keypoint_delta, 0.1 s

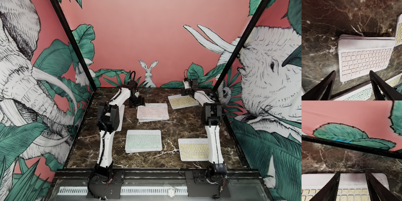R 313 822 802, -15 69 71, 98 0 21, 57. L -77 788 601, 34 93 15, 94 -34 2, 78. Camera 869, 1 77 64, 100 -1 0

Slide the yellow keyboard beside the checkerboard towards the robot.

R495508510506501500497501496 L500497498494502496502498495
